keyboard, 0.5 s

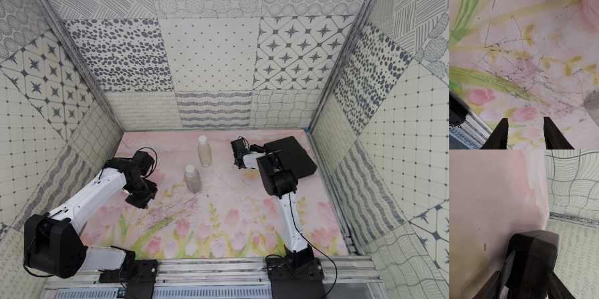R 186 838 663, 67 43 60, 28 -90 34, 45. L -311 747 345, 1 100 1, 42 -1 91, 36. Camera 879, -1 77 63, 100 1 0

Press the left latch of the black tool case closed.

R> d1 r1 w1
